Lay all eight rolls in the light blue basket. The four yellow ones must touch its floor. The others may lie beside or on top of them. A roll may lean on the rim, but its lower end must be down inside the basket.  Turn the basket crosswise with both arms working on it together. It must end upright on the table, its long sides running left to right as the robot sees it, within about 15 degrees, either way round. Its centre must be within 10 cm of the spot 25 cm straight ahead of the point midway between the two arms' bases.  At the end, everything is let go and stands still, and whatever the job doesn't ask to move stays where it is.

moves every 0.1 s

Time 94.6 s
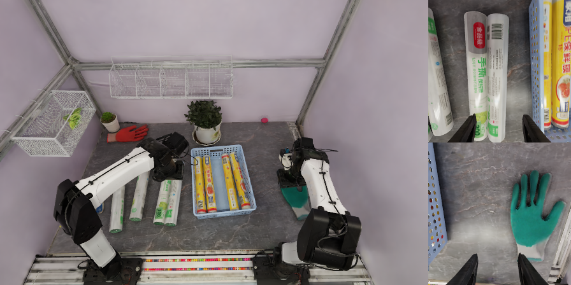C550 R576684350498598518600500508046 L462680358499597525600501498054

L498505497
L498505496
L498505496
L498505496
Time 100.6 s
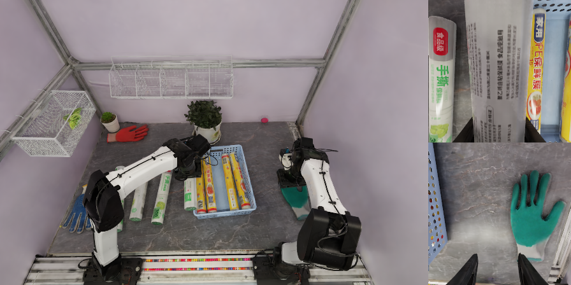C550 R576684350498598518600500508046 L481685364499595530600499507047

L539507515504498500490
L538505512504498499490
L538505509503498499490
L538506507503498499490
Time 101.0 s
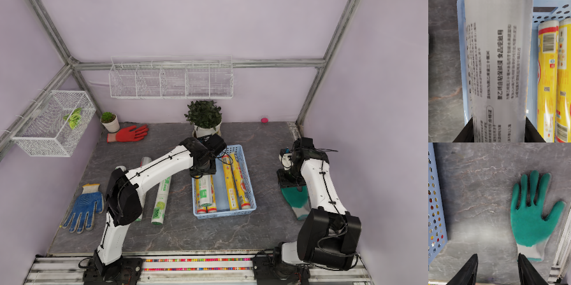C550 R576684350498598518600500508046 L495684368502594535600496507047

L539508505502499498490
L537514502502499500490
L536518500
L524531497499497506490
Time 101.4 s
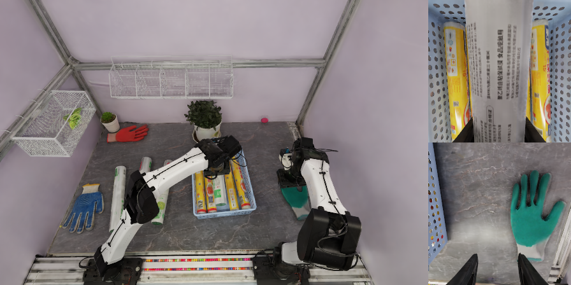C550 R576684350498598518600500508046 L509686368505592538599492506047

L511542493497497510490
L497549493493497510490
L492546497491497508490
L493538501491498504490
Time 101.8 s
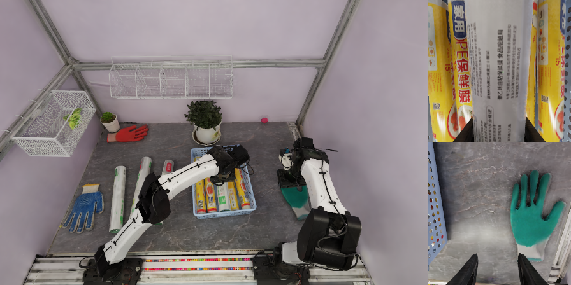C550 R576684350498598518600500508046 L512698366497594534600500508047

L495534502492499502490
L495529503493499500490
L496526503494499499490
L497527502494499500490
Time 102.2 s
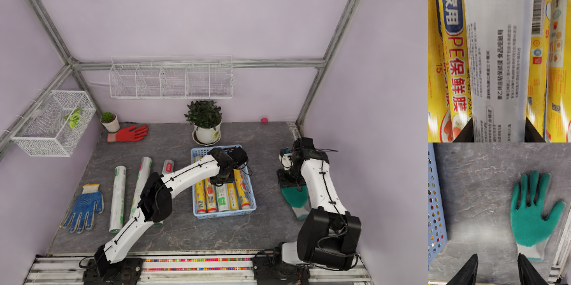C550 R576684350498598518600500508046 L511703366497595530600501509047

L497526501494500500490
L497526501494500500490
L497526501494500501490
L495525500494500501490
